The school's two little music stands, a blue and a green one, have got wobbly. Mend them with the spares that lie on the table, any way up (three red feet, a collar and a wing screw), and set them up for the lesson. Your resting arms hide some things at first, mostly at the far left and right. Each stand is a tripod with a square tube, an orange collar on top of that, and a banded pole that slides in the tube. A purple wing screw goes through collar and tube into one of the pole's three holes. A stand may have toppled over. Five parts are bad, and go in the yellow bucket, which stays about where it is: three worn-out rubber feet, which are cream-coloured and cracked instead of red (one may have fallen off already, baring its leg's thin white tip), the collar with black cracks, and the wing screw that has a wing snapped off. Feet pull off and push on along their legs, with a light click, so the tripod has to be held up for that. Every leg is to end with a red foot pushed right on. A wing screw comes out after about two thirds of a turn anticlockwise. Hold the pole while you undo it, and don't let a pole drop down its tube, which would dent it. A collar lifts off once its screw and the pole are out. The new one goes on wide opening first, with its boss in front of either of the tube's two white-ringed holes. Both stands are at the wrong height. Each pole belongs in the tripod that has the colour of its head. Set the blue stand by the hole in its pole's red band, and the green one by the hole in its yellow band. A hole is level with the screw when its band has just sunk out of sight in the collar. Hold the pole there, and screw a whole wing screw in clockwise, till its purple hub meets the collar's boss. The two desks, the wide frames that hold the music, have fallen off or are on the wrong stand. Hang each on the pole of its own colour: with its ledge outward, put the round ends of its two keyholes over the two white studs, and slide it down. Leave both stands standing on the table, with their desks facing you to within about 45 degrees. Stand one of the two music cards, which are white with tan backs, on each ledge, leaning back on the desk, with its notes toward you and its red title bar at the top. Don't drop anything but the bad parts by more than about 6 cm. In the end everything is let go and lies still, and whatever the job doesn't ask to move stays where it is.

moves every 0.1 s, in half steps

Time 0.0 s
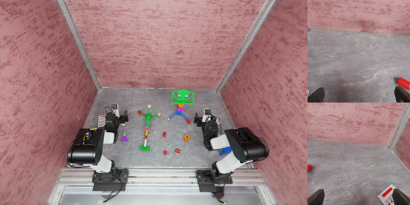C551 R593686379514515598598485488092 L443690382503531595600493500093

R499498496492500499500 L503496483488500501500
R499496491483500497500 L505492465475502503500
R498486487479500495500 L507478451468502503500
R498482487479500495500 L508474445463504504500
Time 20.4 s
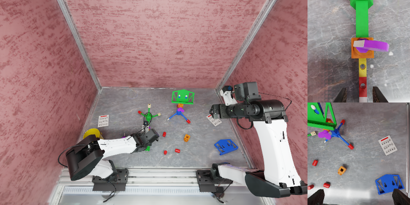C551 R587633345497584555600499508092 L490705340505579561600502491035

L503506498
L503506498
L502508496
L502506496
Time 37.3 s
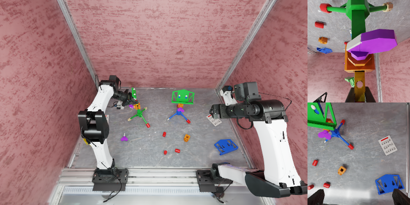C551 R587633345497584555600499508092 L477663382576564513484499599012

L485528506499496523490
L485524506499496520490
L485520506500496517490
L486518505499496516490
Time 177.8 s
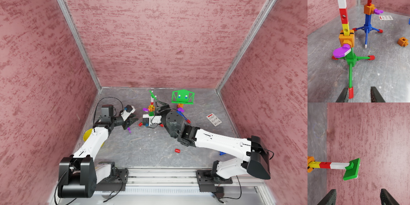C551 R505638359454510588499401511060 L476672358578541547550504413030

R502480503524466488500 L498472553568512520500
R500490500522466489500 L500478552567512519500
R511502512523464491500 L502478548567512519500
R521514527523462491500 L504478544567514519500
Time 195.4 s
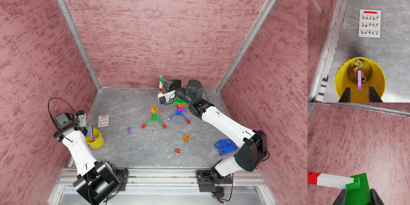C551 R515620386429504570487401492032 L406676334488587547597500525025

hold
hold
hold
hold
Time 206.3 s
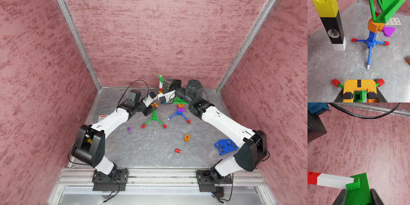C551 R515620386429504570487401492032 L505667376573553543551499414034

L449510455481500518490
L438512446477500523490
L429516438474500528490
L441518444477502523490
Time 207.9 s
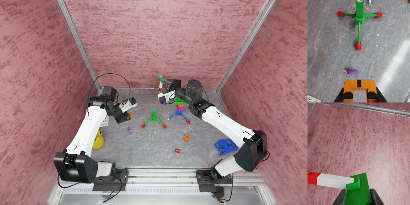C551 R515620386429504570487401492032 L464662351541587527555500416034

L418536457482508523490
L418538457481510521490
L417540456479510522490
L417542456478510521490
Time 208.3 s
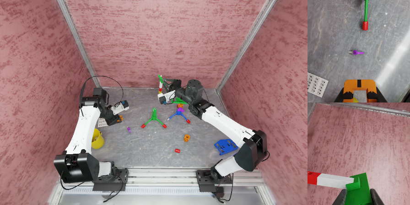C551 R515620386429504570487401492032 L450664348531592524555504416033

L418546457476510522490
L420550456473510521490
L420550456472510520490
L418552453472508520490
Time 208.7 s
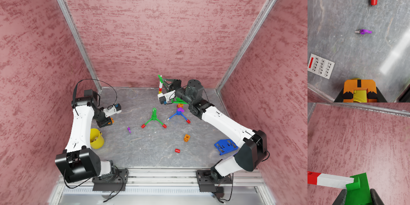C551 R515620386429504570487401492032 L436668345519596521554507416033

L418552453471508518490
L421554451471508518490
L423556449470508516490
L427556449470508514490
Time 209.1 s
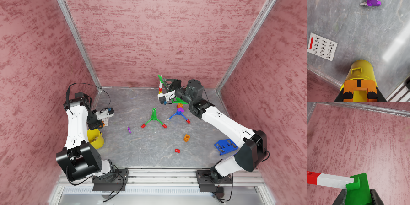C551 R515620386429504570487401492032 L422671341508599515553508416033

L433552454473508510490
L453546462475508506490
L465544464478508503490
L473542465478506501490
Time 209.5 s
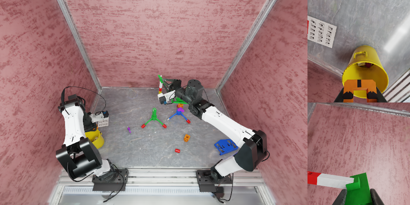C551 R515620386429504570487401492032 L412674339501599510551508414033

L476540466480504499490
L481540469479504498490
L486538470479504495490
L491538470481502494490
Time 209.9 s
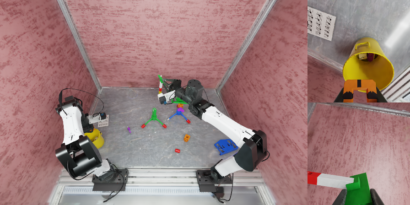C551 R515620386429504570487401492032 L407676337497600508550508414034

L494536470481502494490
L494536470481502494490
L495536472481502494490
L498534472483502493490
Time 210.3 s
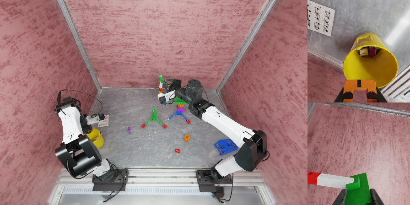C551 R515620386429504570487401492032 L405677336495600507550508414034

L506532474483502490490
L509530474483502490490
L513532476483500490490
L513530476483500490490
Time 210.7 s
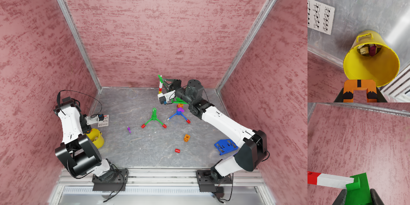C551 R515620386429504570487401492032 L404677336494600506549508413034

L513530476485500489490
L512526479486500490490
L510516483490500493490
L508506487494500495490
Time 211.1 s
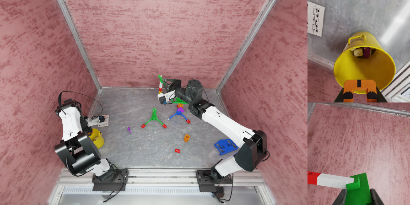C551 R515620386429504570487401492032 L405681334498600501549502413034

L506502491
L504500495
hold
hold
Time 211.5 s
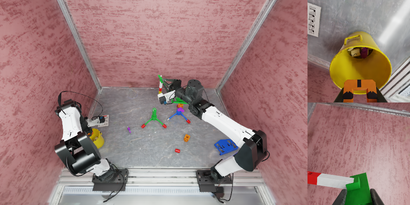C551 R515620386429504570487401492032 L405681333499600499549500413034

hold
hold
hold
L501500502500500500520
L501500502500500500520
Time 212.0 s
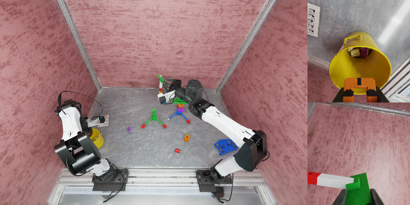C551 R515620386429504570487401492032 L405681333499600499549499413045

L501500502500500500516
hold
hold
hold
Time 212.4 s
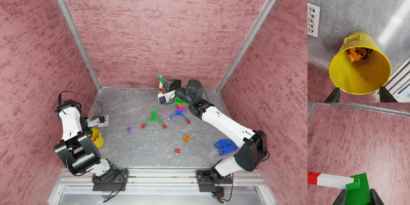C551 R515620386429504570487401492032 L405681333499600499549499413053

hold
hold
L527488500502498496500
L554476501503496490500
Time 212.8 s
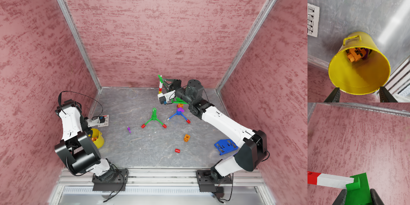C551 R515620386429504570487401492032 L407681333500600498549498413053

L582480501507492485500
L596484504510488483500
L600494503512486482500
L602504502511484480500
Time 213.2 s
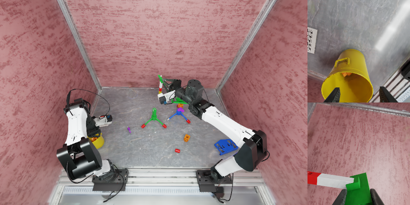C551 R515620386429504570487401492032 L420680333506600501550497413053

L599506506509482481500
L595506509510482483500
L594504515513482484500
L592504516515480482500
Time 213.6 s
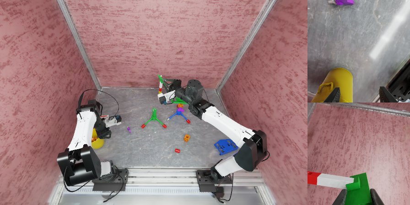C551 R515620386429504570487401492032 L436682333514599502553494415053

L590504517515480482500
L592502519516480481500
L593502520515480480500
L594502522515480480500
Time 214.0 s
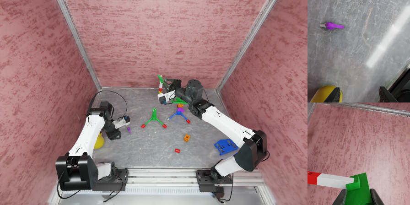C551 R515620386429504570487401492032 L450684333520598505556493417053

L595502524515478480505
L596502525515478480505
L596500525517478478500
L596498528517478478500
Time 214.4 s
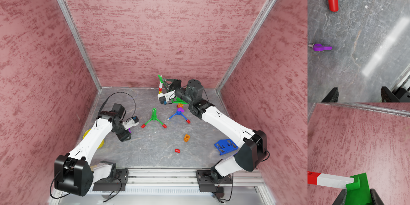C551 R515620386429504570487401492032 L464686333526596508559491420057

L597496527517478476500
L600494530517478476500
L601494529516478474500
L602492531516478474500
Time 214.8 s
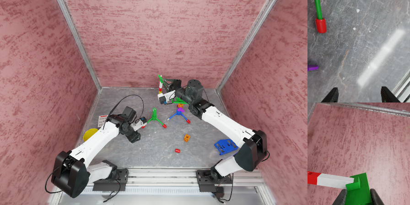C551 R515620386429504570487401492032 L479688333533594513562489423057

L601494532516478474500
L601498532514478475500
L601498532515478477500
L601496532515478477500
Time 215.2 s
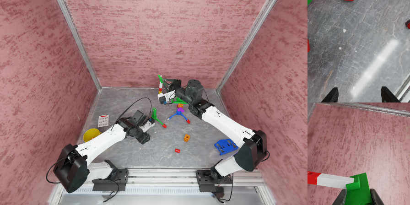C551 R515620386429504570487401492032 L494690332540590516565485425057

L602494533517478476500
L602492533516478474500
L600492534516478474500
L602492533517478476500
